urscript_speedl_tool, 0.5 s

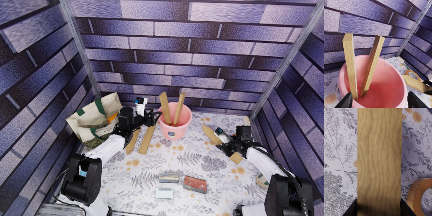R 355 778 473, -15 81 57, 77 -27 59, 48. L -32 609 570, 74 11 66, 65 -36 -67, 69. Camera 885, 0 71 70, 100 -1 0

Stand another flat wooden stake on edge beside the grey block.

speedl(in_tool([0.035, -0.068, -0.073, 0.09, 0.22, -0.57]), a=5) # right
rq_move(175) # right
speedl(in_tool([-0.042, 0.056, -0.064, -0.30, -0.34, -0.16]), a=5) # left
rq_move(65) # left
